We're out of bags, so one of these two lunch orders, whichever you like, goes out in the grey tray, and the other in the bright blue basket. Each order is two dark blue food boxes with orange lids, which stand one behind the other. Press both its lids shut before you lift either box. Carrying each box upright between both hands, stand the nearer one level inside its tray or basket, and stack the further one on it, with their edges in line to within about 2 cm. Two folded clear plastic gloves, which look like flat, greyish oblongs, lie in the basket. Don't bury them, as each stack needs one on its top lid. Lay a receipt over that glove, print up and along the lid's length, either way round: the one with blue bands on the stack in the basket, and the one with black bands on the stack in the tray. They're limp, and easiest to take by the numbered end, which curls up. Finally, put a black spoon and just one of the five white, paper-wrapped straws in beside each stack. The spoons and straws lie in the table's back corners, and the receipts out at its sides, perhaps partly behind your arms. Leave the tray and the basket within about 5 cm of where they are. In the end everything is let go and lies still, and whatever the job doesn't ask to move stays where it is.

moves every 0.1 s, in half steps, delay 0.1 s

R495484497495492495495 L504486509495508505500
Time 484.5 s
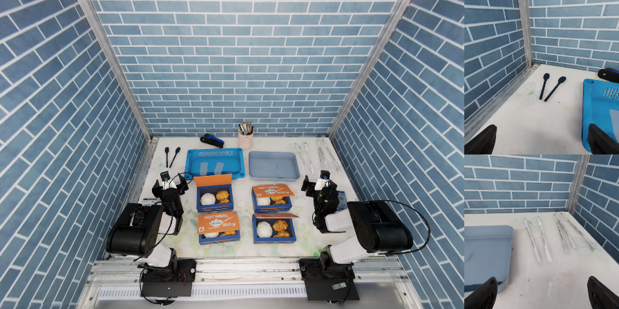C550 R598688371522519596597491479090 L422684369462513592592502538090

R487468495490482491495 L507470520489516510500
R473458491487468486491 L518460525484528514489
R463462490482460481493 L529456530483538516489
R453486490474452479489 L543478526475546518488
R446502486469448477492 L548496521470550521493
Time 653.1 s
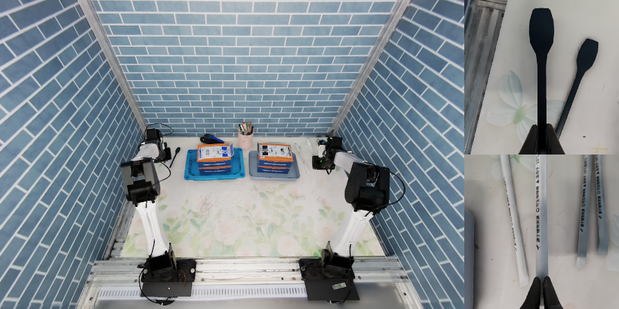C550 R611705401503587549600500494005 L402706414489587548598501521006

R466452464501480496496
R458430454503474495496
R452416453505470495496
R447416443503468495496
R456438454501474496496
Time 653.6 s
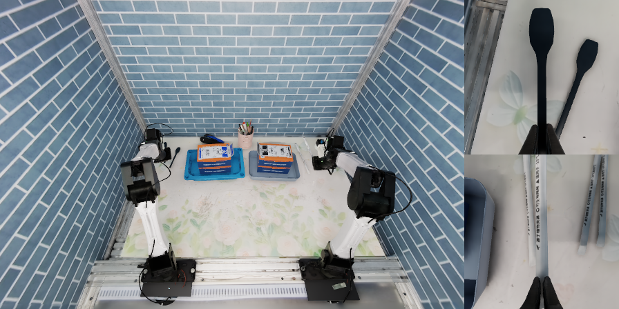C550 R607697396501587549600496506005 L402705414489587548598501521006

R455442449499474498496 L501496498500508500494
R455446443497472497496 L503492495500516500494
R449434433497468497496 L504490493500524500494
R456442445499474498496 L502488492501520498494
R454440445501474498496 L503480490502524499494
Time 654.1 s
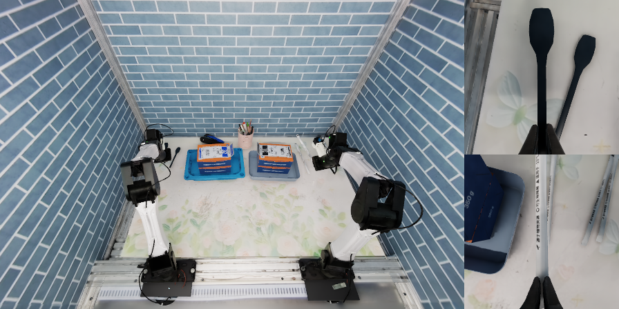C550 R600686389496587550597492521005 L403706414491587548599502515006

R453442442499472498496 L505476489502528499494
R447434435499468498496 L508470486502536499494
R456442447501474498496 L509466490505528497494
R449438450501472498496 L509460488505530497494
R442438452501470496496 L510456484505534497494
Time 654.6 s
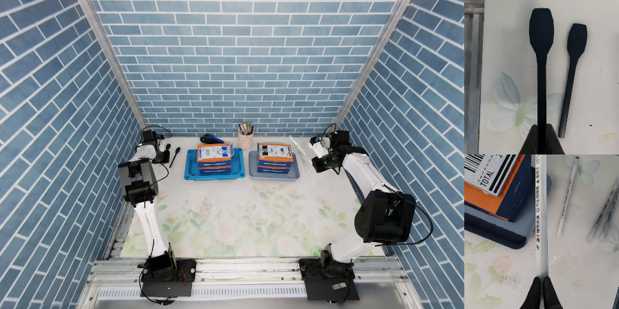C550 R594677380491587548593489536005 L402707412498588548600503500006

R431430447503466497496 L513450483505538497494
R420432448505464495496 L511448480507540498494
R416438451505464495496 L513446481507542498494
R413448455505464495496 L515444483507544498494
R413462461503466495496 L515444481507544498494
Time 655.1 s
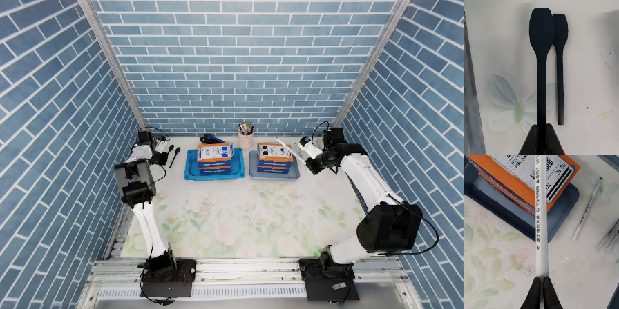C550 R579668374485588546582486555005 L403706409507588547598503480006

R413470467503470495496 L515440483507542498494
R412472471505470495496 L514438487509542498494
R442474479505480495496 L513440491509532498494
R442476483505482495496 L513442489509532496494
R438478486505480495496 L514444485507534496494
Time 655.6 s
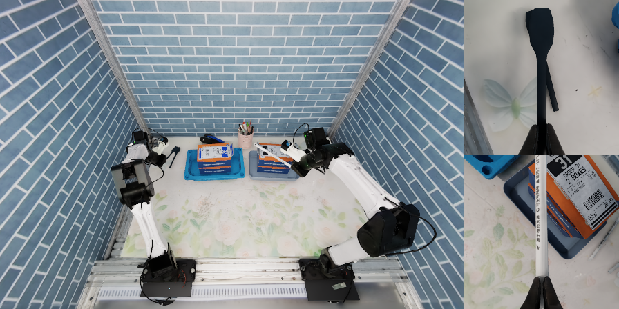C550 R562666369478588542568483571005 L404704406516588544591503459006

R422482484505476495496 L514442485507538496494
R439490486503482497496 L511444490509530496494
R441496489503482497496 L514452485507532496494
R436494494503480495496 L518460480503534495494
R419492495505474495496 L518456478503538495494
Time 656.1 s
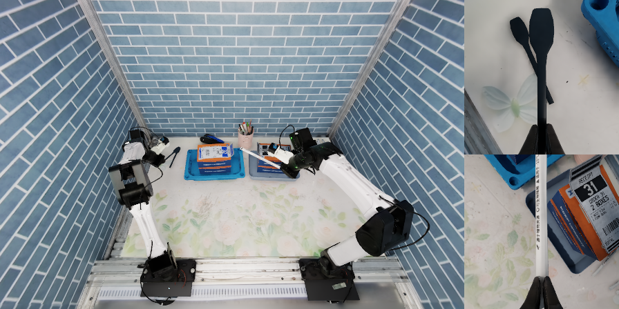C550 R548665367475588540556479580005 L405700404524588541581505442006

R435490496505480497496 L515460483504530493494
R440496501505480497496 L516470477502530492494
R437500511507478496496 L520478472498532491494
R421506517507472496496 L520476472498538491494
R438504509507478498496 L518480480500530492494
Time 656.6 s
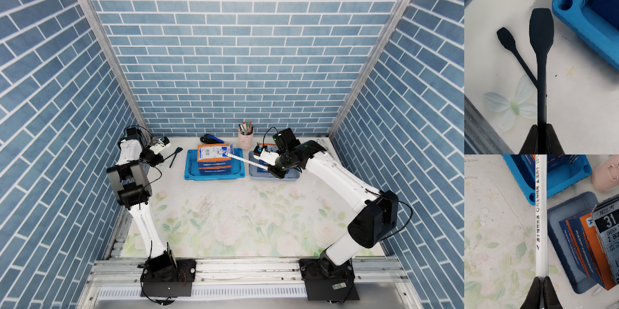C550 R535667367472589537543477587005 L405696402529588539571508430006

R442508516507478498496 L519486474499530489494
R443510527509476498496 L521488466497532489494
R428518537509470498496 L521484466497536489494
R442514526506476500496 L517484473497528489494
R443518527506474500496 L520484470497528489494
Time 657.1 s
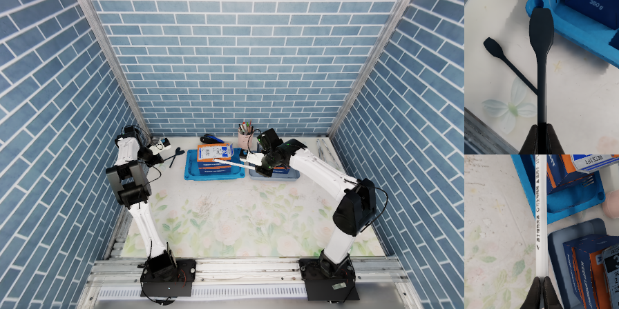C550 R523673372470589534528474592005 L406694399534588533556509418006

R442518531508472500496 L524486465497532489494
R431524542508468500496 L525484459495536488494
R445520527506474502496 L521484466497528489494
R445522527504474501496 L526484465495528488494
R441522528504472501496 L528484462495530488494
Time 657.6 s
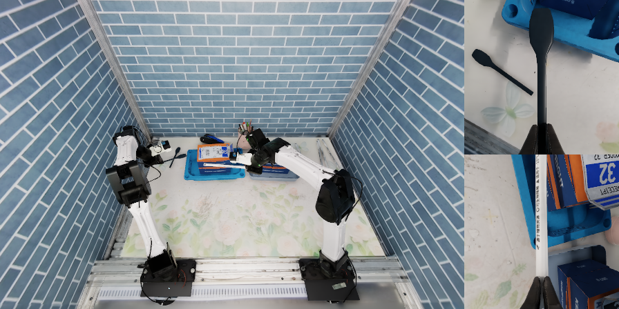C550 R513681379468590531512471595005 L407692396538589526539510409006

R428524539506468502496 L531480459495534488494
R445524521502474501496 L530484464495528486494
R448530517501472498496 L542482459495532486494
R445528521502470499496 L553482454493540486494
R449520522502474501496 L552480458493536488494
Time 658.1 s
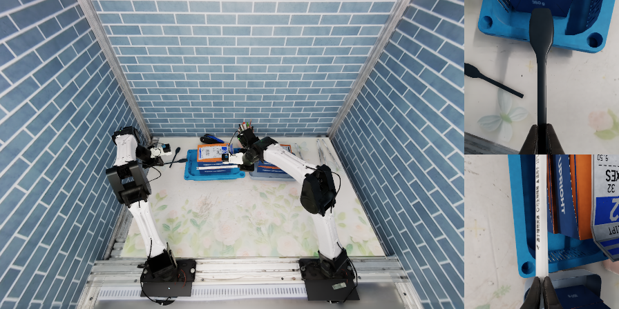C550 R504686387465589530499468595005 L409691392541589520524511403006

R468518502498480499496 L572476461495534488494
R486510484494488498496 L586478462493532488494
R492496481496492501496 L593476460493530488494
R491492485495494503496 L576468462495522488494
R491492485495496503496 L562460469496512491494
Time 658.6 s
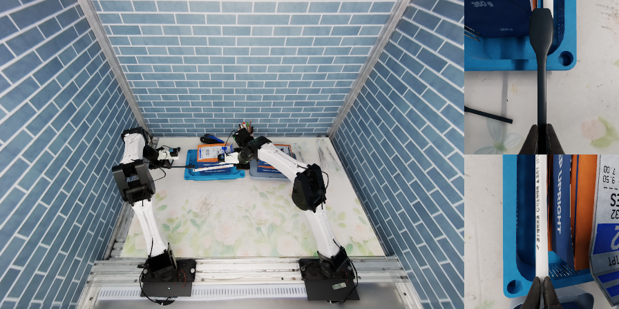C550 R500690390464589528491467594005 L420692388545589509503508400006

R491492485495496503496 L552454474498504491494
R493496488 L547456477498500491494
R494498490 L542460480498498491494
R497498495 L541464484498498491494
L539466485498498491494
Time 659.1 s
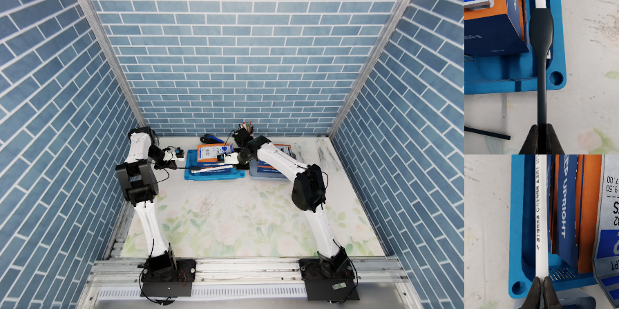C550 R499689389463589526489468594005 L427691386545589506498508400006

L537464485498496491494
L535464486498496491494
L535462486498496491494
L529462485499496489494
L525464484499496489494
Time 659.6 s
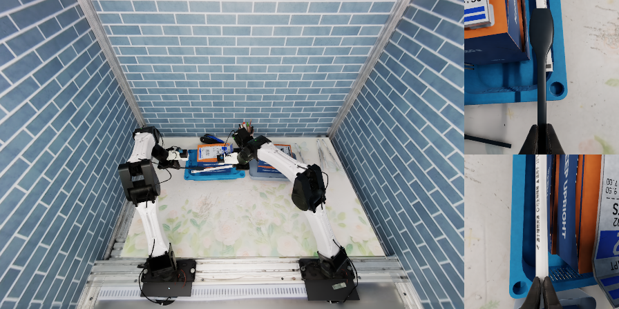C550 R498689388462589525489469594005 L430691387545589506497508400006

L519464484499496489494
L519464484499496489494
L519462484499496489494
L519464484499496489494
L516468486498498491494
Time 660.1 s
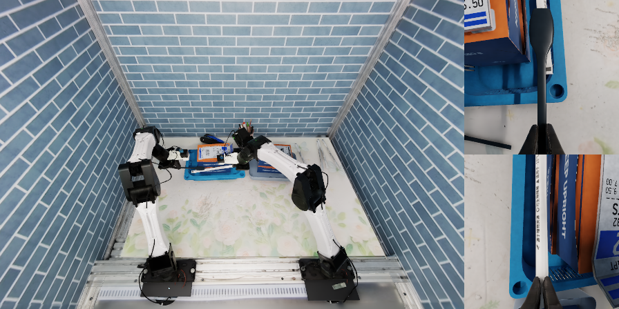C550 R498689388462589525489469594005 L431690387546589507498508400006

L514478485498498493494
L509492488495500495494
L506500493
L503504497
hold
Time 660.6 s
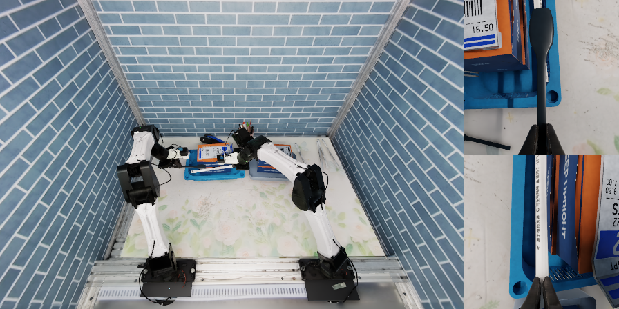C550 R498689388462589525489469594005 L433686385549587507500508400006

L499504504
L499504504
L499504504
L499504504
L499504504
L497504503
L497504503
L497504503
L497504503
L498506501
L498506501
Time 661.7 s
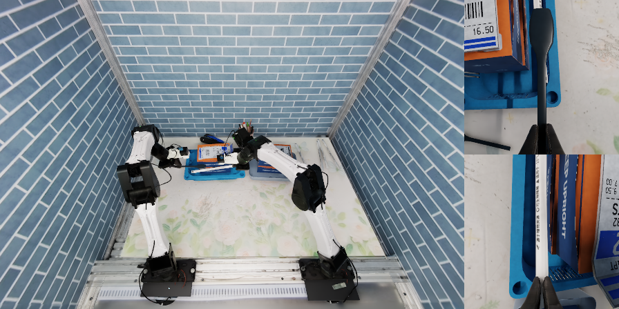C550 R498689388462589525489469594005 L433686385549587507499508400006

L498506499
L498506499
hold
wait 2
R504518517502502501496 L521512507500500506494
R506536534502506501496 L542524513499500510494
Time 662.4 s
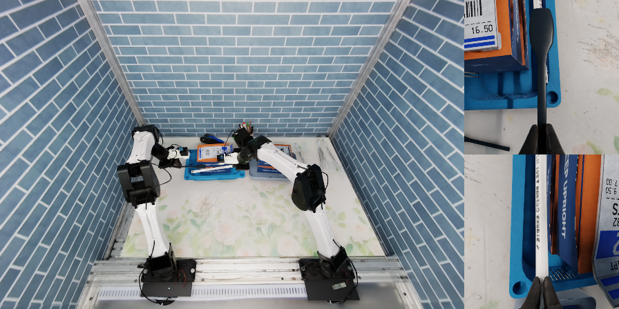C550 R498689388462589526489468594005 L433686385549587506499508400006

R504552532 L563536519500498516494
R505564522 L571540521499496518494
R505562512 L564536525503494521494
R505562505 L555532529505492522494
R503564503 L531540525504490517494
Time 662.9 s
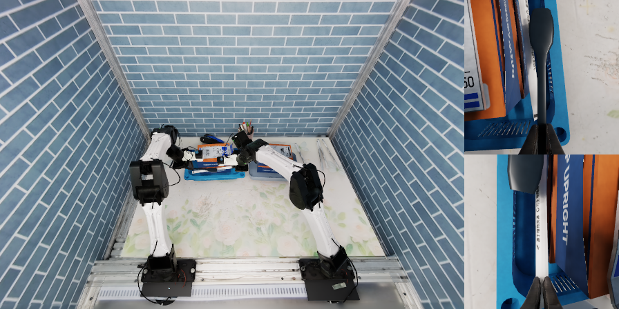C550 R498697392462589527491467594005 L448693387543590503494506400006

R503568503 L510550517503490511494
R506554502 L495560511502490509494
R506538502 L487562511500490506494
R506522502 L486560513503492505494
R506516500 L489562512503494503494
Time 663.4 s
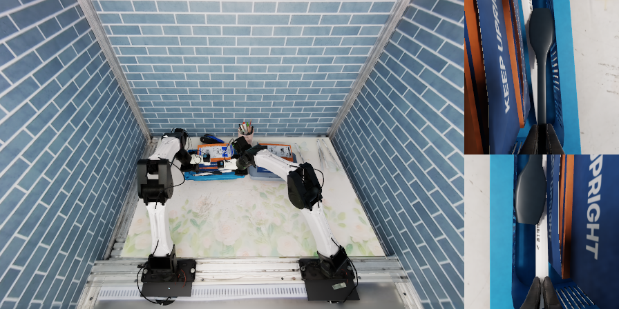C550 R497704393462588528491466594005 L452703388538592504496506400006

R509518498 L489546510503494503494
R506516493 L489534510503496505494
R504514493497500497514 L489524510501496504494
R504512493497500497509 L490522508
R504510493496500499506 L490520508
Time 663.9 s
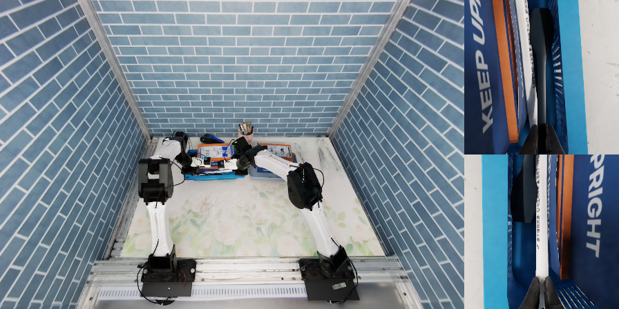C550 R498705393462588529491466594011 L452706389539592505496507400006

R502506494 L488516505
R501502496 L490510506
L493504504
L495500503
L496500501
